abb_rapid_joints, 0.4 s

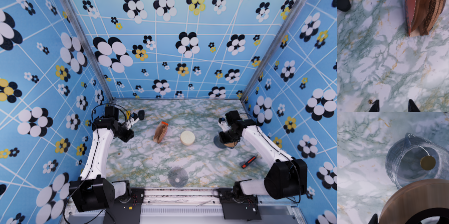R joints 9 81 62 -60 0 -5, 278 -267 131, 20 2 -98, 22 -98 3, 32. L joints 7 73 70 -68 17 39, 273 287 206, 34 -24 -91, -58 -81 0, 30. Camera -113 70 895, 62 0 -78, 0 -100 0
T_ROB_R: MoveAbsJ [8.9,80.6,62.4,-59.9,0.4,-5.2], vmax, fine, tool0;
T_ROB_R: g_MoveTo 31.8;
T_ROB_L: MoveAbsJ [6.6,72.9,70.4,-67.6,16.5,39.2], vmax, fine, tool0;
T_ROB_L: g_MoveTo 30.1;

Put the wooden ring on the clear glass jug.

T_ROB_R: MoveAbsJ [8.3,80.1,63.4,-58.7,-1.3,-6.4], vmax, fine, tool0;
T_ROB_R: g_MoveTo 15.3;
T_ROB_L: g_MoveTo 29.7;
